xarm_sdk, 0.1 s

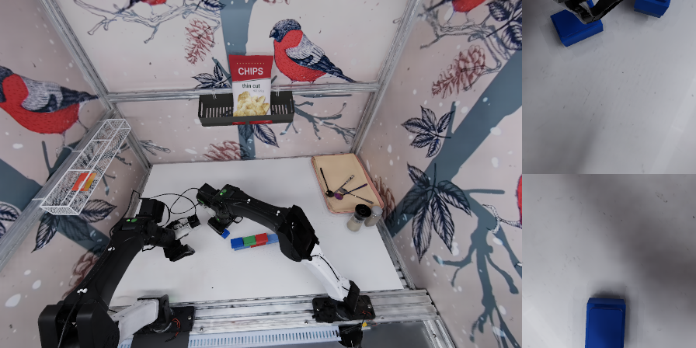R 300 115 87, 15 18 -97, 78 -63 0, 53. L 214 229 127, 19 -43 -88, -90 -44 1, 73. Camera -125 -28 871, 66 -2 -75, -5 -100 -2
right.set_servo_cartesian([300.2, 115.1, 86.6, 180.0, -13.8, 50.8])
right.set_gripper_position(503)
left.set_servo_cartesian([213.6, 229.1, 126.6, 179.2, -27.8, -63.8])
left.set_gripper_position(694)

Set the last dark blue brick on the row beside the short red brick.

right.set_servo_cartesian([300.8, 116.0, 76.5, 179.9, -13.9, 50.7])
right.set_gripper_position(502)
left.set_servo_cartesian([213.6, 229.0, 126.6, 179.2, -27.8, -63.9])
left.set_gripper_position(698)
